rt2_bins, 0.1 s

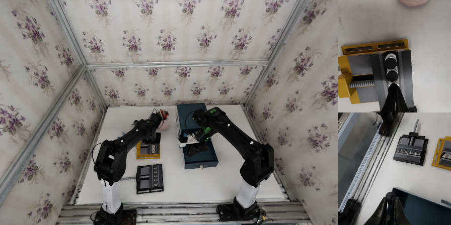R 222 -69 214, -38 55 -74, 92 32 -23, 10. L 381 122 76, 23 -3 -97, -13 -99 0, 0. Camera -114 34 904, 66 -2 -75, -5 -100 -2

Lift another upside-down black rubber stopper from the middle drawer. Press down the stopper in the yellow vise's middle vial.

0 124 132 132 130 159 110 255 127 128 125 129 129 128 255
